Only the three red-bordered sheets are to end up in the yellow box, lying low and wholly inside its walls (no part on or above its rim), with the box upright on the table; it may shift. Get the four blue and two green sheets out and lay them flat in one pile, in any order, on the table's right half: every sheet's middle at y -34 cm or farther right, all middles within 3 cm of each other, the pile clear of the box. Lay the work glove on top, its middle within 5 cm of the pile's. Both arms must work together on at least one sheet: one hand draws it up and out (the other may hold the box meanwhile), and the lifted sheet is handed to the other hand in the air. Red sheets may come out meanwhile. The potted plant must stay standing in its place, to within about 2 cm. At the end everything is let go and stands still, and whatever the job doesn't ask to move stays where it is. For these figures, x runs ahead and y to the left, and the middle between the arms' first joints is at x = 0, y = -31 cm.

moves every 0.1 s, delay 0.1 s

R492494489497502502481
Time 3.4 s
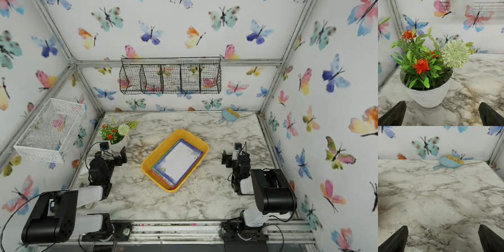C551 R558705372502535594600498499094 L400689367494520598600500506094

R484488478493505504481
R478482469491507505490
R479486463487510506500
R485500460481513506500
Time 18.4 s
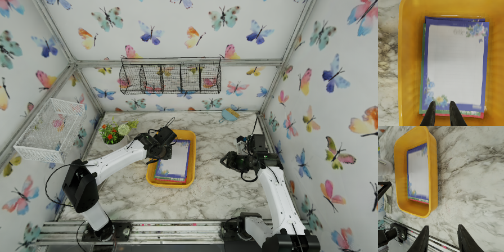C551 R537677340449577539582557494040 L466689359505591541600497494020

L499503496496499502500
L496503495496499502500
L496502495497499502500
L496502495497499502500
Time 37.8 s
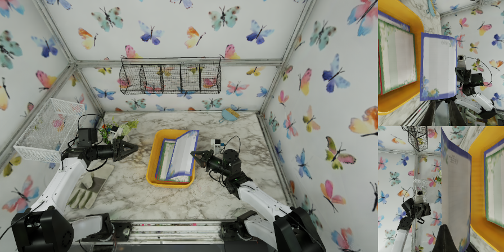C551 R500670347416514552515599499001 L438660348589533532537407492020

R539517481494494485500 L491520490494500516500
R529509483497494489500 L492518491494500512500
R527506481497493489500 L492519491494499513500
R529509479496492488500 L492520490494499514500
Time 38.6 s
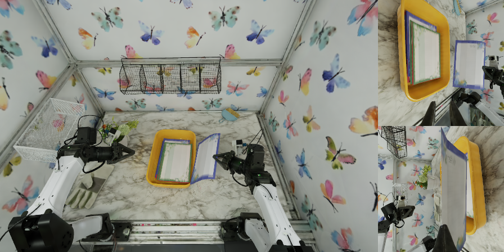C551 R526672344424536553539592492001 L433666346575556535561421494020

R534513477496492489500 L493514488496501516500
R523510479497492492500 L495512489496501513500
R513521478498490496500 L494513488496500513500
R507531479499490499500 L493514488496500514500
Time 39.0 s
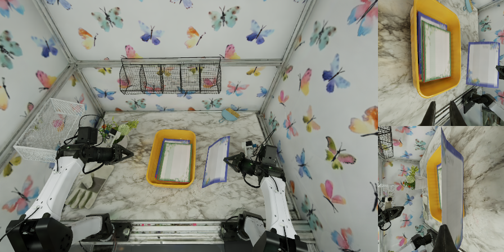C551 R538676342429547552550586489001 L431668345567566535572431493020

R510538483499492500500 L492514487496500516500
R506531485499494502500 L494513489496500513500
R505530487501494501500 L493513489496499514500
R505531489502494500500 L491513489496499515500
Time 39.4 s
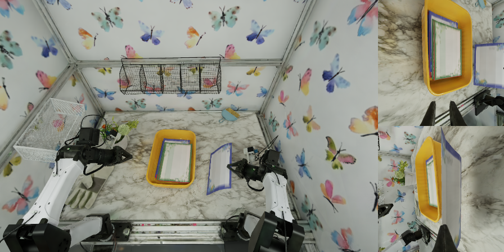C551 R543686339429552548553584489001 L429670343557574536580441493020

R509539490501495500500 L490514488496499517500
R505528491501496501500 L491512489496499513500
R508527492502496497500 L490513489496499515500
R513528493502496493500 L489514488497499517500
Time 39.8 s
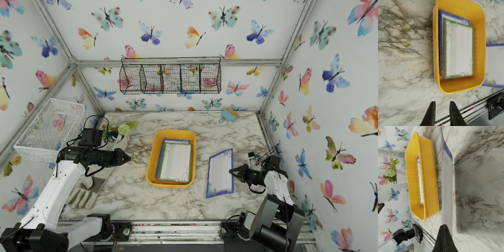C551 R547696338429553546555583489001 L427672342546580537588453493020

R515533492500497492500 L490515488497499517500
R514538491499497491500 L491513489496499513500
R512536490499497491500 L492513491495498508500
R510533491499497491500 L495513491493498505500
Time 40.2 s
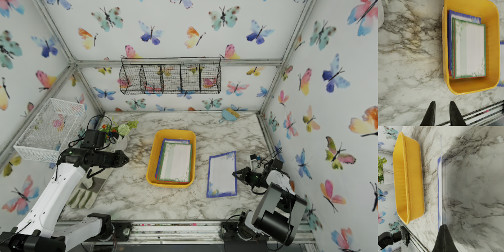C551 R553706338434559546563577490001 L425673341535585540593465491020

R506525492499497494500 L497512491493499503500
R503521492499498495500 L499511490493499502500
R501519492499498497500 L500511491494500501500
R500519491498499498500 L500510492494500501500
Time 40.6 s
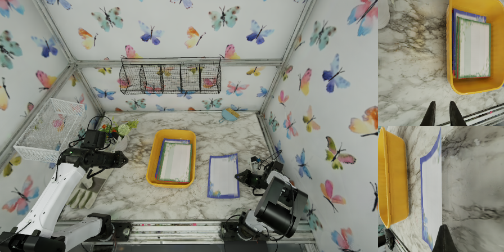C551 R557713338440565546570571491001 L424673340532586539594468493020

R499517491498499499500 L500509494495500500500
R498515491498499499500 L500507496496500500500
R497513491 L500505497
R497513491497498500500 L500502499
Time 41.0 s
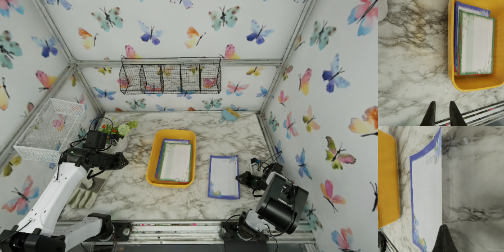C551 R559716338443568546573568491001 L424675339532588536595468494020

R496513490497499501500
R495511490497499501500
R494508490497499502500
R493506490497499503500
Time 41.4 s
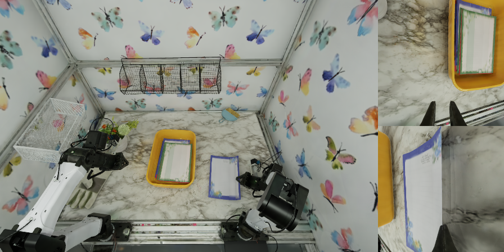C551 R560719338445570546575566491001 L424676338532588535595468494020

R492505490497499504500
R492504490497499504500
R491504489497499504500
R492503491497499504500
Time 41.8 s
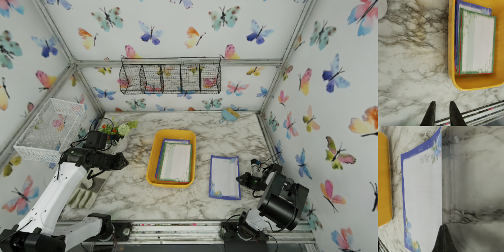C551 R560720338445570546575565491001 L424676338532588535595468494020

R493501493498499503500
R496500496
R497499498
R498499499
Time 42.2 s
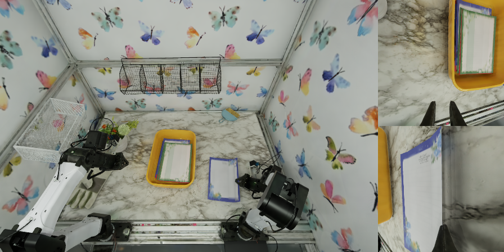C551 R559721336444570544574566490001 L424676338532588535595468494020

R498498500
R498498500
R499499501
hold
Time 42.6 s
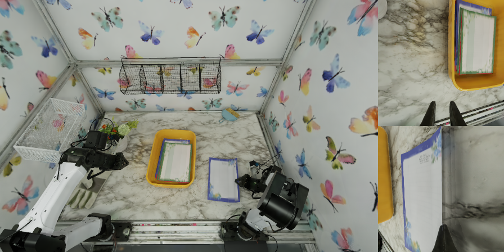C551 R559721335443570543574567490001 L424676338532588535595468494020

hold
hold
hold
R500500501500500500520
R500500501500500500520
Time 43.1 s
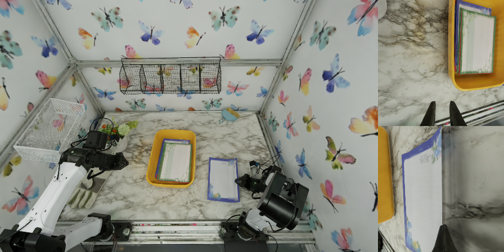C551 R558721335443569544573567490003 L424676338532588535595468494020

R500500500500500500514
hold
hold
hold
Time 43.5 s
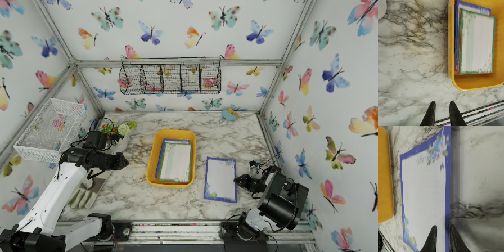C551 R558721335443569544573567490019 L424676339532588535595468494020

R510491499
R520483498
R520468499500500493500
R513458499499498486500
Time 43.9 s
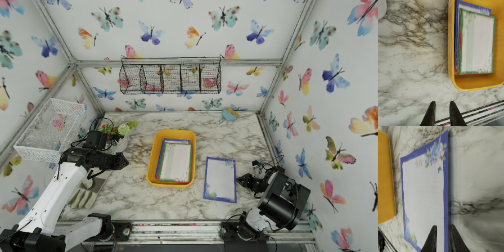C551 R563718336444569545573567488019 L424676339532588535595468494020

R500453495497497480500
R497452494494499477500
R487461497491501478500
R480469500490504478500
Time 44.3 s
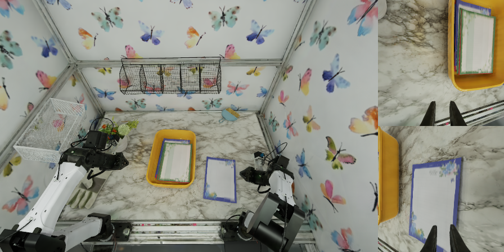C551 R562702337455577546585552496019 L424676339532588535595468494020

R473482504491506481500
R475490508493509483500
R478494514496511485500
R479492521500512485500
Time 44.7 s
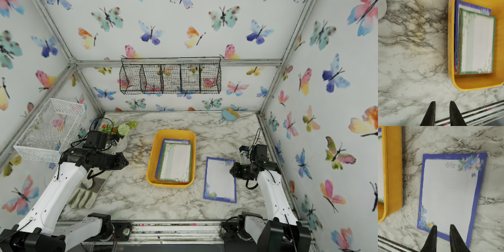C551 R548696337465587535592538498019 L424676339532588535595468494020

R478490527503511485500
R477489530505511486500
R476488531506511487500
R474486532507511487500
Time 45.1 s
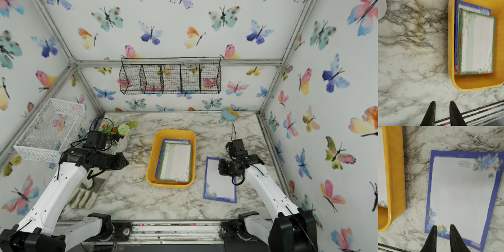C551 R536696340475592530596527497019 L424676339532588535595468494020

R473486532507510488500
R472485531508509488500
R472486530508508488500
R473487527507507488500
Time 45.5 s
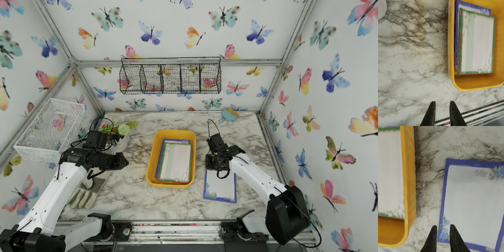C551 R523695346485594531599517497019 L424676339532588535595468494020

R484489522506507490500
R490490518506507491500
R493490515506507492500
R490490516506505492500
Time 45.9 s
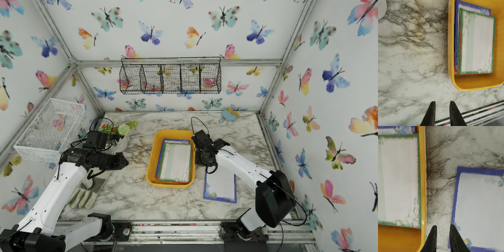C551 R514694350492595531599510495019 L424676339532588535595468494020

R490491515506504493500
R494491514505504493500
R497491513505504494500
R497491512506504494500
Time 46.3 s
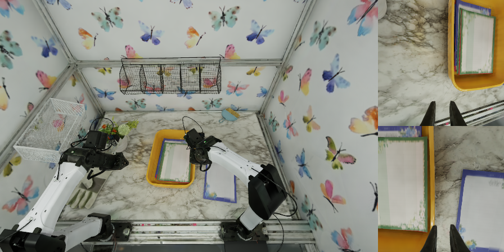C551 R510693352496595531600506495019 L424676339532588535595468494020

R497492511506504495500
R497492511506503495500
R497491513505503495500
R499491512506503495500
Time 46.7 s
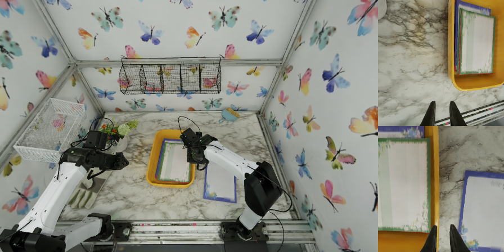C551 R507693353498595531600504494019 L424676339532588535595468494020

R502492511506503496500
R504493508506503496500
R505493509505503496500
R505493509505503497500
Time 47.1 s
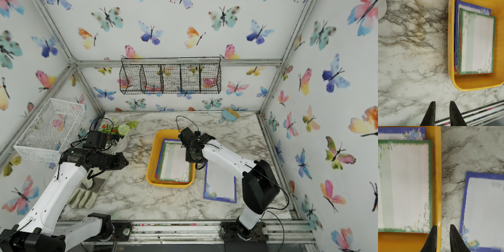C551 R506693354499595531600503494019 L424676339532588535595468494020

R504493509506503497500
R503493508505502497500
R502495507504501498500
R500496505503501499500
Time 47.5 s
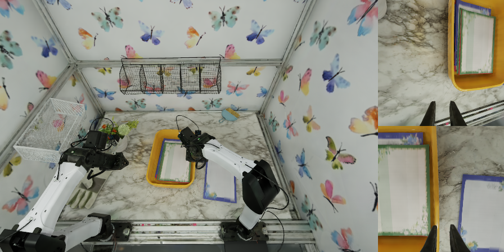C551 R507692355502594534600501492019 L424676339532588535595468494020

hold
hold
hold
hold
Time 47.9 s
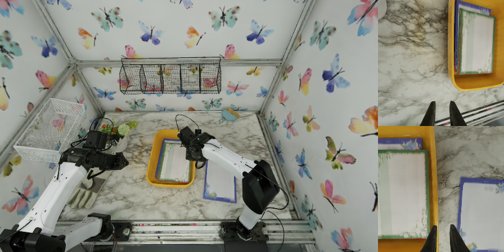C551 R508691356504593536600499491019 L424676339532588535595468494020

hold
R486506504500499500490
R473512508500499499490
R463517511500499498494
R462519511500500497500
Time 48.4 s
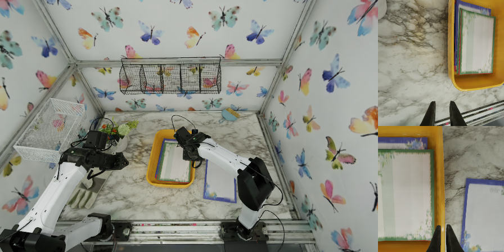C551 R502693357504593536600498493010 L424676339532588535595468494020

R464517512
R466515512501501497500
R470521510500501497500
R474527508500501496500
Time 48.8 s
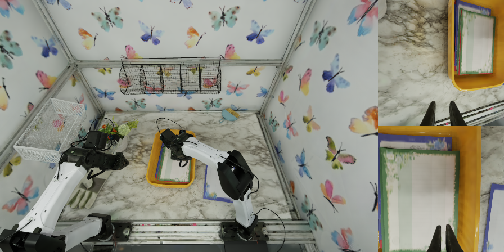C551 R488700362505593536600496494009 L424676339532588535595468494020

R483527505499502496500
R492528503500502497500
R498525503
R502523502
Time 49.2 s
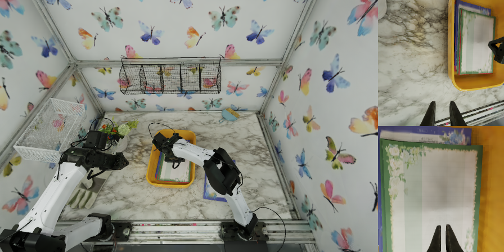C551 R482708364508593535600493494009 L424676339532588535595468494020

R504524500
R505524499
R504521499
R504519499
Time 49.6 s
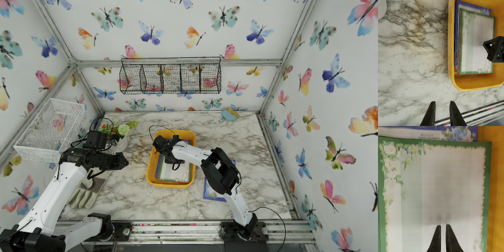C551 R481713364508593536600494493009 L424676339532588535595468494020

R505518498
R506516497
R506516497
R506516497
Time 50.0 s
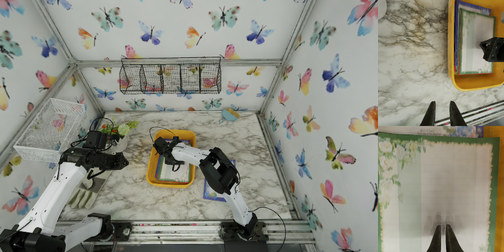C551 R481716364507593537600495493009 L424676339532588535595468494020

R506516497
R507514497498500498500
R507511497498500498500
R507509497498500498500
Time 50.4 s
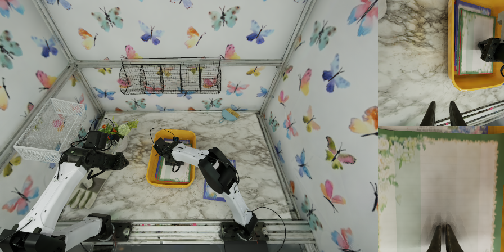C551 R481718365507593537600495493009 L424676339532588535595468494020

R507509496498500497500
R507509496498500497500
R508509496498500497500
R507508496498500497500
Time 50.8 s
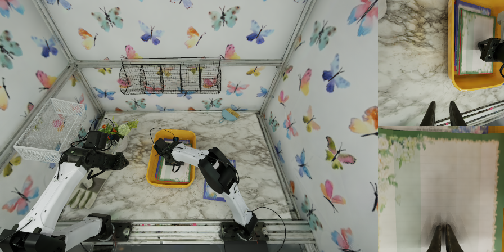C551 R481719365507593537600495493009 L424676339532588535595468494020

R506507496498500498500
R505507495497500498500
R505507495497500498500
R504506495497499499500
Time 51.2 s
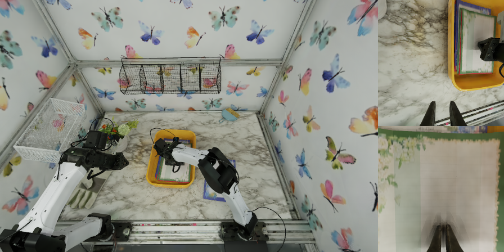C551 R481719365508592538600495493009 L424676339532588535595468494020

R503506495497499499500
R503506494497499499500
R503506494497499499500
R503506494497499499500
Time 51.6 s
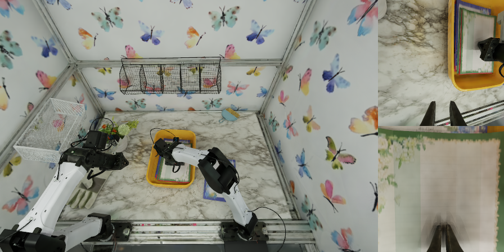C551 R481719365507592539600495493009 L424676339532588535595468494020

R503506494497500498500
R503506494497499498500
R503506494497500498500
R504506495497500498500
R504506495497500498500
R499504495497500498540
R493503495497499498540
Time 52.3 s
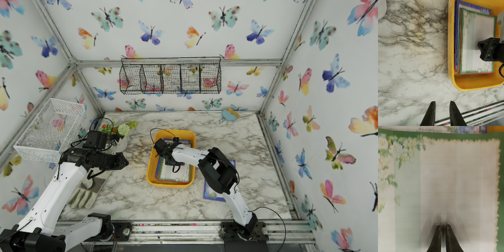C551 R481719365508592539600494493018 L424676339532588535595468494020

R488504496496499499540
R484505495496499500540
R485505494496499501537
R487506492495499500517
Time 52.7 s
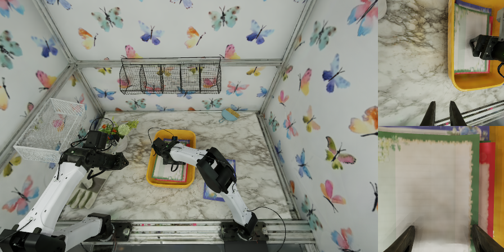C551 R479718367509591540600494492083 L424676339532588535595468494020

R489506492495499500500
R488506492495499499500
R490506491495499499500
R492506491496499502500
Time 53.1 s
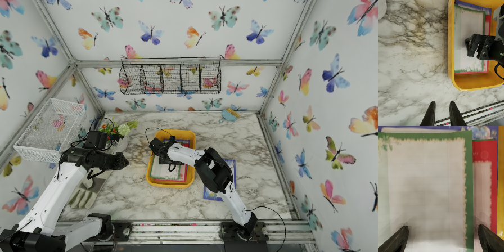C551 R476718367508591540600494492093 L424676339532588535595468494020

R495506491496499504500
R497506492496499506500
R497505491496499508500
R497505492495498509500
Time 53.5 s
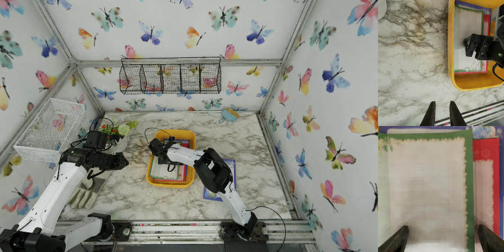C551 R475719367506591541600497491093 L424676339532588535595468494020

R496504491495498509500
R496503491495497507500
R497502491495497505500
R497502491494497503500
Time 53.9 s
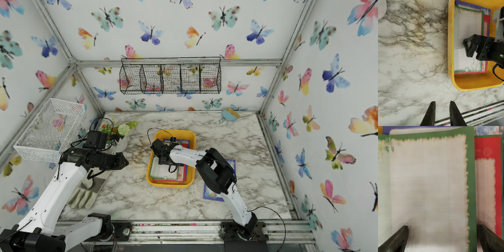C551 R474719367500591542600504491093 L424676339532588535595468494020

R497502491494497503500
R497501491494498503500
R497501491494498503500
R497501491495498502500
